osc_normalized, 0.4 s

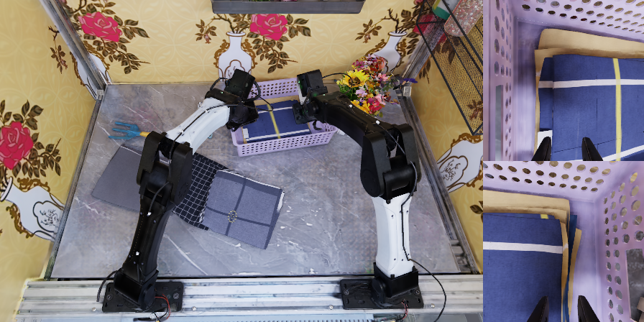R 556 -171 65, 59 -4 -81, 16 -97 17, 27. L 523 29 79, 47 -25 -85, 15 -92 35, 27. Camera -86 44 839, 51 0 -86, -1 -100 -1

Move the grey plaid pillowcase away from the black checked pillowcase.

[-0.006, -0.002, 0.048, 0.000, 0.000, 0.000, 0.40, 0.004, 0.004, 0.050, 0.001, -0.018, 0.009, 0.39]
